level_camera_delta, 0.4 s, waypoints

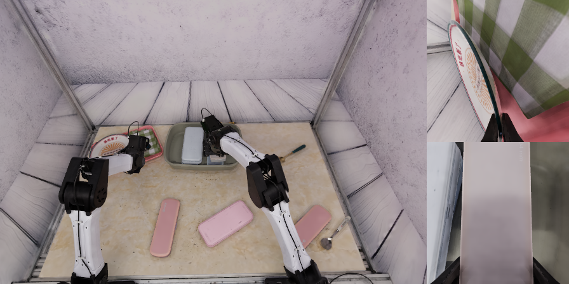R 8 823 651, -2 88 47, 100 -2 7, 69. L -415 850 625, -62 60 51, 45 80 -40, 4. Camera 890, -1 76 65, 100 1 0

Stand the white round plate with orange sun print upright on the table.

R497515500499498501521 L503429486506501509496
